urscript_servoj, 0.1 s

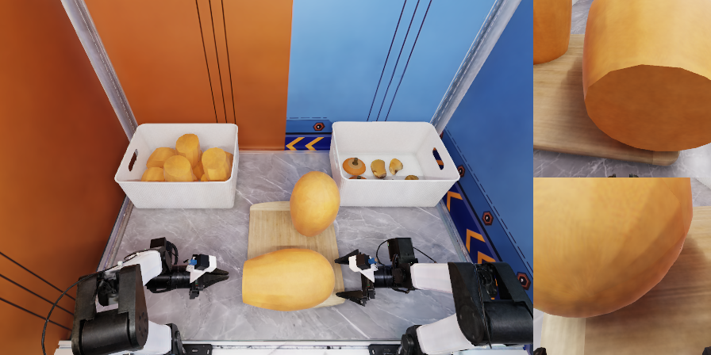R joints 0 86 20 -4 -70 -69, 198 -148 49, 11 94 -33, 99 -12 1, 93. L joints 12 83 29 -46 71 103, 189 181 83, 15 -94 -31, -99 -13 -6, 8. Camera -129 57 873, 65 1 -76, 0 -100 -1
servoj([0.0041, 1.5057, 0.3474, -0.0700, -1.2148, -1.1993]) # right
rq_move(0) # right
servoj([0.2163, 1.4556, 0.5139, -0.7985, 1.2477, 1.7931]) # left
rq_move(232) # left

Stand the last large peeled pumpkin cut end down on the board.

servoj([0.0495, 1.5226, 0.3055, 0.0961, -1.2485, -1.0837]) # right
servoj([0.1868, 1.4707, 0.5019, -0.8284, 1.2966, 1.8102]) # left
rq_move(233) # left
